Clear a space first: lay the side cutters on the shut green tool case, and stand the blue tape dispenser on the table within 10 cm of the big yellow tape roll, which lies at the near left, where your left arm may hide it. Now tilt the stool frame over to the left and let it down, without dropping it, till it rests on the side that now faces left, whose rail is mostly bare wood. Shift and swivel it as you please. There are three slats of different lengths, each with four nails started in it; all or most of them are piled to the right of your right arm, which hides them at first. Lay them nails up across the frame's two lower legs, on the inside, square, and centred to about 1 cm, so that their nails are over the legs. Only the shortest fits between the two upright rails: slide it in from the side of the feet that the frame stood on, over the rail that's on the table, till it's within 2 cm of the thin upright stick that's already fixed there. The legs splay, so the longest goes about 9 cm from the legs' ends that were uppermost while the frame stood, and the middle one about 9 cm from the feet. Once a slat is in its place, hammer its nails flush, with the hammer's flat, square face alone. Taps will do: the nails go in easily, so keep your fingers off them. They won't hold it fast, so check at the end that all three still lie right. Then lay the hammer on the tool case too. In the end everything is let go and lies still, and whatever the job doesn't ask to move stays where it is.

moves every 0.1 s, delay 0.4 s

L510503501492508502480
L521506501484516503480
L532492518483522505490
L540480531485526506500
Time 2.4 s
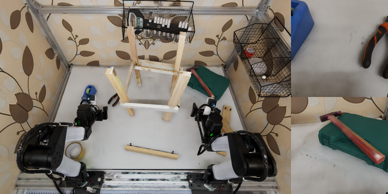C556 R578691368509525596599504489093 L431705373508555583600495494093

L544482538486526507500
L544493536485526507500
L540505530485523507500
L536509526486520507500
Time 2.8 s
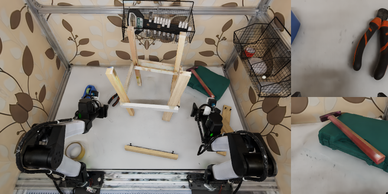C556 R578691368509525596599504489093 L436702378516563576598497482074

L529510520490515505500
L524508518493512503500
L515506508495508502500
L509503503497505501500
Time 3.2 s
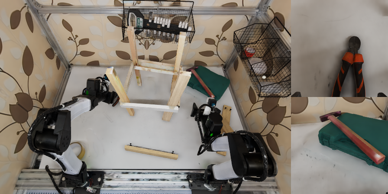C556 R578691368509525596599504489093 L449697395528571565592501460074

L506500499498504500500
L505499501499503500500
L505497502500503499500
L505497503
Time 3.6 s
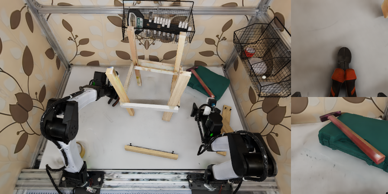C556 R578691368509525596599504489093 L455699400531576557588501452074

L505497503
L503499501
L502501500
hold
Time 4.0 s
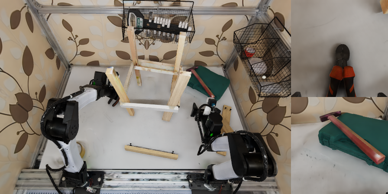C556 R578691368509525596599504489093 L455700400531577556587501451074

hold
hold
hold
hold
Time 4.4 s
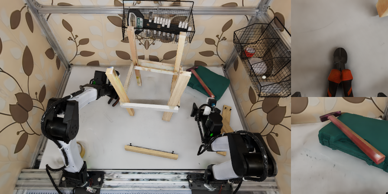C556 R578691368509525596599504489093 L456699400533577555586500449074

L502507506502500500500
L505515512503499500500
L506525515
L506528515
L504525513502498500500
L502522511502498500500
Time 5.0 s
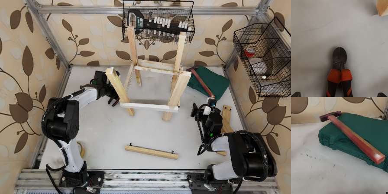C556 R578691368509525596599504489093 L456700400533577555586500449074

L500512509502498500500
L499503509503497500500
L499496508503497500500
L498495507503497500500
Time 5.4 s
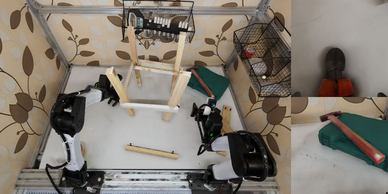C556 R578691368509525596599504489093 L459711402533578553585499447074

L498496506503497500500
L497497505502497500500
L497498504502497500500
L497499502
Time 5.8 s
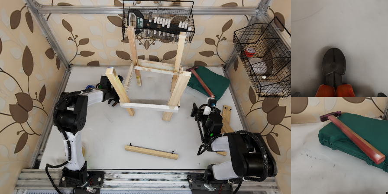C556 R578691368509525596599504489093 L459714403534578553585499447074

L498500501
hold
L499502498
L499502498
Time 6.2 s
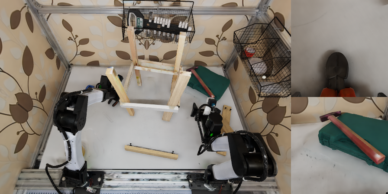C556 R578691368509525596599504489093 L459713404533577555586500448074

L499502498
L499502498
L499502498
L499502498
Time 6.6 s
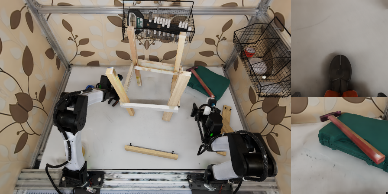C556 R578691368509525596599504489093 L459713405532576556586501450074

L500502498
L500502498
L500501498499501500460
L500501499499501500460
L500500499499501500460
L501500499499501500460
L501500499499501500460
L501500499499501500460
L504489495499504500490
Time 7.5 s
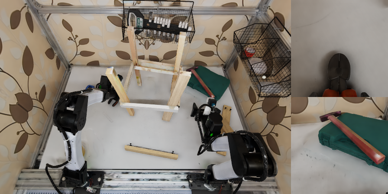C556 R578691368509525596599504489093 L459713405532577556586500450041

L507478492498507499490
L508467481500517497490
L509456472504527495490
L498452454509535492490
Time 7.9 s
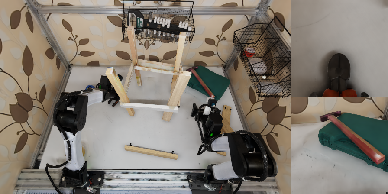C556 R578691368509525596599504489093 L459713405532577556586500450041

L484454440514540490490
L478463429517541490490
L481470426519541491490
L492476425521541492490
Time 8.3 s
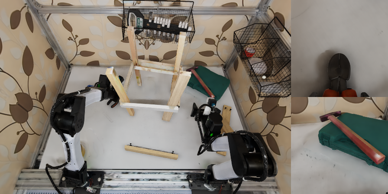C556 R578691368509525596599504489093 L460710398541579546578497437041

L499480425522540493490
L508484425519539495490
L514489424516537498490
L529491430509538502490
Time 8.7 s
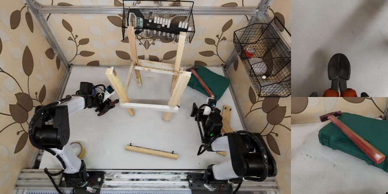C556 R578691368509525596599504489093 L450704379558573537557496418041

L540492434503538505490
L553492453499538507490
L555494469497534509490
L543500489497524508490
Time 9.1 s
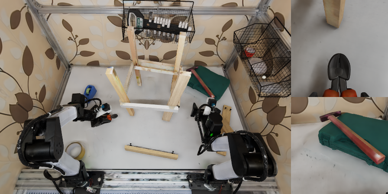C556 R578691368509525596599504489093 L449703356569568523525507403041

L531508500497515507490
L513517496495507505490
L503520494495502503490
L500511496
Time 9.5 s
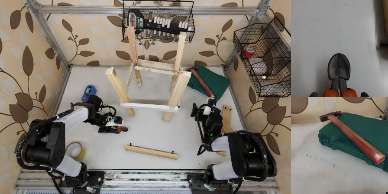C556 R578691368509525596599504489093 L464703339568573494484507402041

L500504497
L501500498
L501498498
L501498497
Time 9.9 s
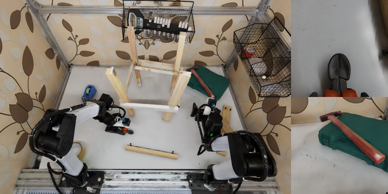C556 R578691368509525596599504489093 L471708338561577482471501404041

L501498497
L501498497
L501498498
L501498499
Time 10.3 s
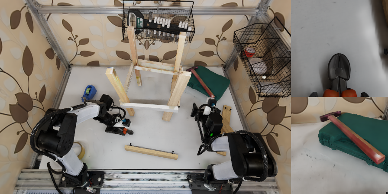C556 R578691368509525596599504489093 L471709338561577483471502404041

L502497499
L502497499
L502497499
L502497499
L503502500
L504507501501500499490
L504510500
L503512499499500500490
L502509501
L502508502
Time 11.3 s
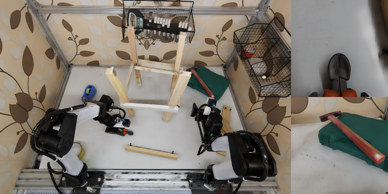C556 R578691368509525596599504489093 L471710337561577482471501404041

L501505501
L501504501
L501504501
L501504501
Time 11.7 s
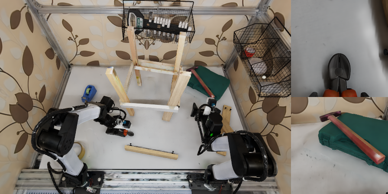C556 R578691368509525596599504489093 L472712337561577482471501404041

L501504501
L501502501
hold
hold
hold
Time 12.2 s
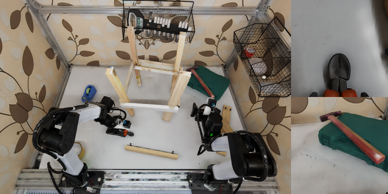C556 R578691368509525596599504489093 L472713337561577482471501404041

L501499501501500499534
L501499501501500499534
L500500500500500500530
hold
L498501500
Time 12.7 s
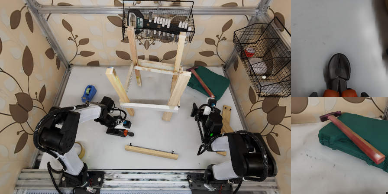C556 R578691368509525596599504489093 L472713337561577482471500404042

L498501500
L498501500
L498501500
L498501500
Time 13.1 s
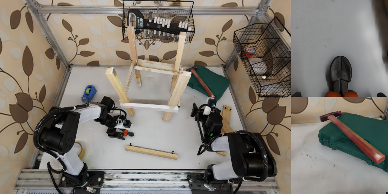C556 R578691368509525596599504489093 L473712337563576482471501404073

L498501500
L498501500
L499501501
hold
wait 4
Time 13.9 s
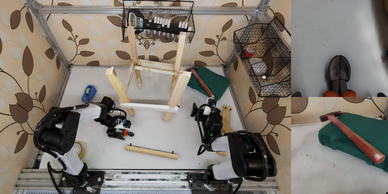C556 R578691368509525596599504489093 L472713337562576481471500404073

L498489496499501500500
L497477493498502500500
L485466494501499499516
L474460497505495498516
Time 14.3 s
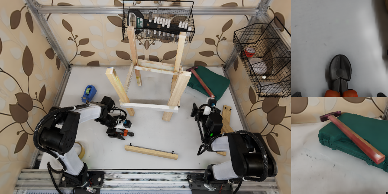C556 R578691368509525596599504489093 L472713337561577482471500404073

L451463504505484500509
L434471511502474502500
L427481521494466506500
L429488528487463508500
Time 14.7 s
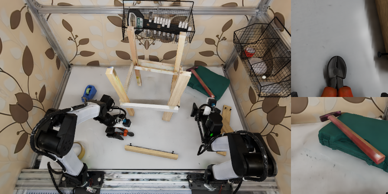C556 R578691368509525596599504489093 L471707337561577482472500404084

L438490542483461509500
L443490553481459510500
L448493557480458511500
L450495558480456512500
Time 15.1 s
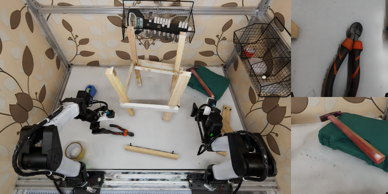C556 R578691368509525596599504489093 L453697343563578502497505400089

L451496559482454512500
L451498559484453513500
L454500558489453513500
L456502557492454514500
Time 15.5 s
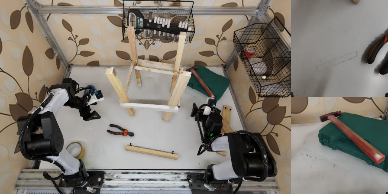C556 R578691368509525596599504489093 L435692361552585513536492407089

L462505548496459513500
L468507543498464512500
L477511532499472509500
L484513529500480507500
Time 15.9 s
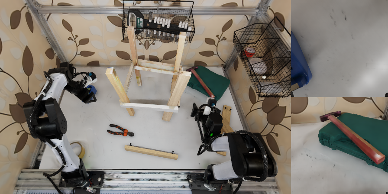C556 R578691368509525596599504489093 L420690385530593521576489436089

L489510518501487505500
L492506513502492504500
L494501509502496503500
L495500509503498502500
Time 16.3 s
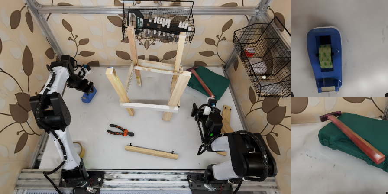C556 R578691368509525596599504489093 L412692397513596524593496465089

L496500508503499502500
L496502507
L497502506
L498502505
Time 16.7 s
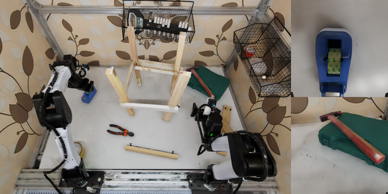C556 R578691368509525596599504489093 L411693398509597523596498472089

L499502503
L499501502
hold
hold
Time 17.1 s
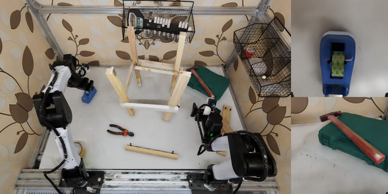C556 R578691368509525596599504489093 L410693400507597525596500473089

hold
hold
L500509505502500500500
L500519510503500500500
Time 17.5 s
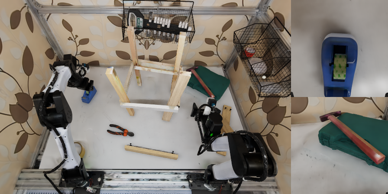C556 R578691368509525596599504489093 L410694400507596526596500473089

L500531508
L501540504
L502539499497500500500
L502534498497500500500
L502520499
L502512497
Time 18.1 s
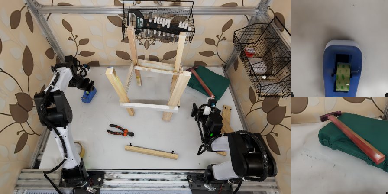C556 R578691368509525596599504489093 L409699403506596528596501473089

L501505498
L501504497
L502505496
L502505495
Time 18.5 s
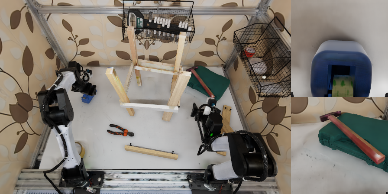C556 R578691368509525596599504489093 L410708403507596525596501473089

L502504495
L501502497
hold
hold
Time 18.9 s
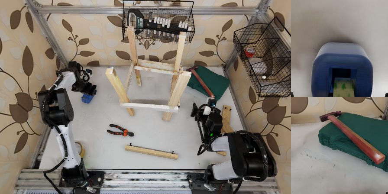C556 R578691368509525596599504489093 L410708403506596526596501473089

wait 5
L500499500500500500460
L500499500500500500460
L500499500500500500460
L500498500500500499460
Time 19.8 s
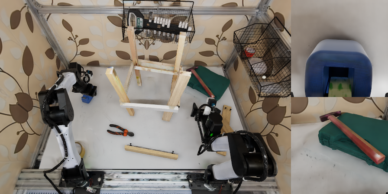C556 R578691368509525596599504489093 L410709402507597525596500473089

L501499500500500499460
L501499500500500499460
hold
hold
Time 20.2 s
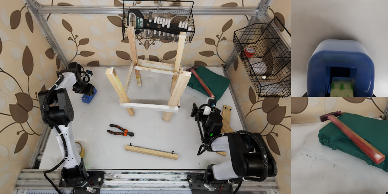C556 R578691368509525596599504489093 L410709402506597525596501473053

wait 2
L500487496498497499490
L500476493497494498490
L497466489497485498490
L494458491500477498490
L491455482502466498490
L488450474503459500490
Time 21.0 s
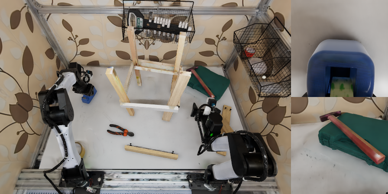C556 R578691368509525596599504489093 L410709401506597522597500474053

L487449466503453501490
L485455461502450502490
L483467459501449502490
L482476456499448502490
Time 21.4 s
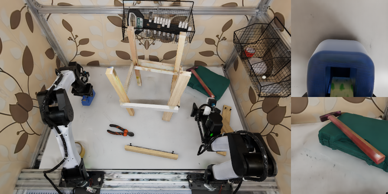C556 R578691368509525596599504489093 L410705394506599514600495496053

L480479454499447503490
L479479454500447505490
L479479453501447507490
L479480453502447508490
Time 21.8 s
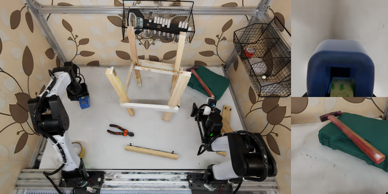C556 R578691368509525596599504489093 L409696382500599513591495540053

L479482452502447508490
L478485451501447509490
L478487450501447510490
L478489449501448510490
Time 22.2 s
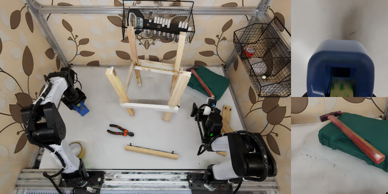C556 R578691368509525596599504489093 L406693368494600506562499579053

L478492449501448511490
L478493449501449511490
L477497451501451512490
L477499453501453512490
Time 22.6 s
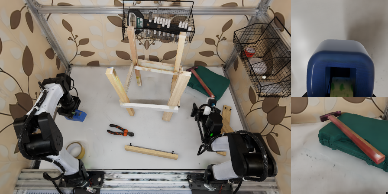C556 R578691368509525596599504489093 L403691354489599500517502599053

L478505461500461511490
L479509468500468510490
L483517478500479509490
L486522485500487508490
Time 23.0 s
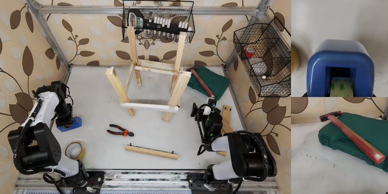C556 R578691368509525596599504489093 L400690342486599495474502597053

L489523488499494507490
L491521489497497507490
L490513491497498507490
L490506492497499507490
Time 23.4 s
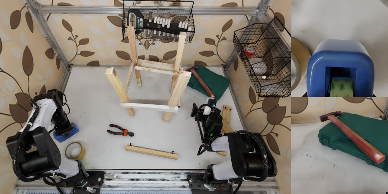C556 R578691368509525596599504489093 L397695332485598488443501582053

L489501494498499507490
L490500493497500506490
L491500491496500506490
L491499490496500506490
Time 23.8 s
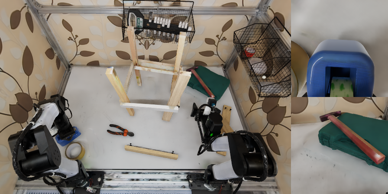C556 R578691368509525596599504489093 L397702330485598487439502579053

L492499490496500505490
L494499493497500504490
L496498495498500503490
L498499496
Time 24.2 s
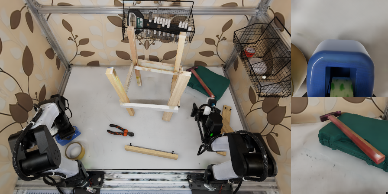C556 R578691368509525596599504489093 L396703331484598487439500579053

L499499497
L500499498
hold
hold
